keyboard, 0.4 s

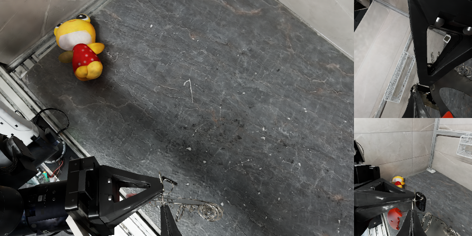R -12 374 -27, -24 18 95, 97 0 25, 1. L -33 376 9, 98 -2 18, 9 91 -40, 2. Camera 750, 0 97 26, 100 0 0

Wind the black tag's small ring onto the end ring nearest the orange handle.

R> s1 x1 L> f1 x2
